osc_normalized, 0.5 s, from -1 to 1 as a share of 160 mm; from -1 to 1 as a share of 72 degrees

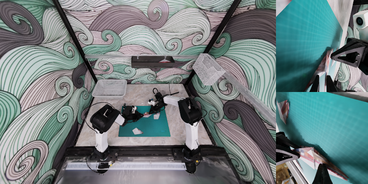R 327 -57 21, -22 62 -76, 23 -72 -65, 0. L 299 16 24, 28 -84 -46, 15 -44 89, 12. Camera -58 59 800, 65 0 -76, 0 -100 0

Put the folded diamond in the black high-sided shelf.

[0.011, -0.016, 0.065, 0.000, 0.000, 0.000, 1.00, 0.018, -0.032, 0.138, -0.140, -0.046, 0.001, 0.76]
